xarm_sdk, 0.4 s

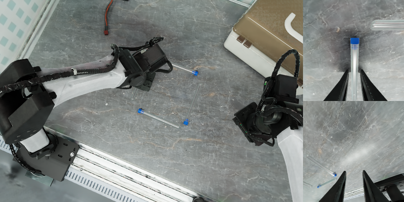R 293 -246 98, -1 -1 -100, -57 -82 1, 34. L 326 111 16, 19 1 -98, 2 -100 -1, 29. Camera 155 -5 751, 15 7 -99, 39 -92 0
right.set_servo_cartesian([292.8, -246.0, 98.0, 179.4, 0.3, -34.8])
right.set_gripper_position(317)
left.set_servo_cartesian([325.5, 110.6, 16.2, -179.5, -10.7, 1.1])
left.set_gripper_position(270)

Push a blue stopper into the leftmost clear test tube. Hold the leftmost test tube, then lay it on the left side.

right.set_servo_cartesian([293.0, -245.5, 98.0, 179.7, 0.1, -34.8])
right.set_gripper_position(313)
left.set_servo_cartesian([323.4, 117.4, 77.8, -179.6, -10.8, 0.7])
left.set_gripper_position(276)
